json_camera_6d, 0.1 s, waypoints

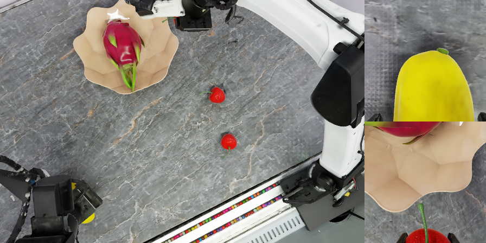R -3 -230 673, -31 3 95, -11 -99 -1, 35. L -255 184 696, -22 -8 97, 78 -62 12, 83. Camera 747, 1 -19 -98
{"right": {"position": [-0.003, -0.230, 0.673], "rotation": [-0.945, 0.110, -0.307, -0.113, -0.994, -0.009], "gripper": 0.035}, "left": {"position": [-0.255, 0.184, 0.696], "rotation": [-0.589, -0.783, -0.202, 0.777, -0.617, 0.125], "gripper": 0.083}}

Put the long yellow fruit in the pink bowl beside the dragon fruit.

{"right": {"position": [-0.083, -0.242, 0.716], "rotation": [-0.921, 0.195, -0.338, -0.175, -0.980, -0.089], "gripper": 0.000}, "left": {"position": [-0.257, 0.181, 0.695], "rotation": [-0.581, -0.784, -0.216, 0.779, -0.613, 0.129], "gripper": 0.082}}
